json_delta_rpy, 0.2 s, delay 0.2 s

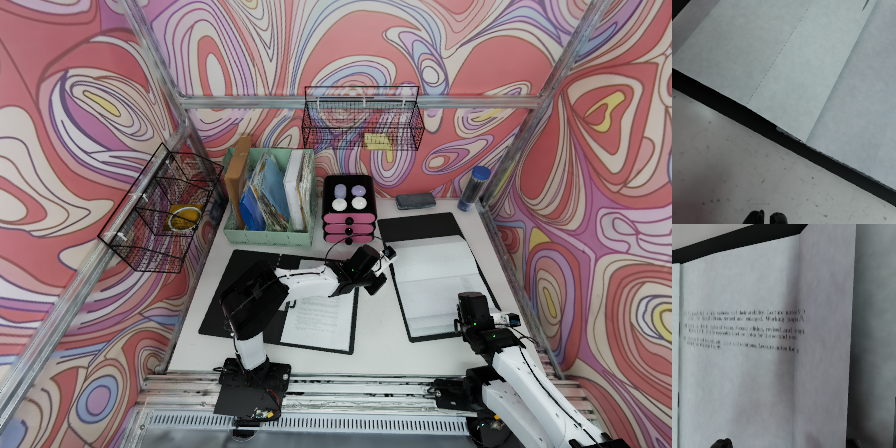R 212 -322 52, 60 -28 -75, -80 -20 -57, 43. L 307 -52 83, 46 -56 -69, -78 -63 0, 2. Camera -143 38 891, 63 8 -77, 9 -100 -2

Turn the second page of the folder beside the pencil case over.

{"right": {"position": {"x": 0.4, "y": 0.7, "z": 1.5}, "rotation": {"roll": -0.1, "pitch": 0.2, "yaw": -0.3}, "grip": 0.47}}
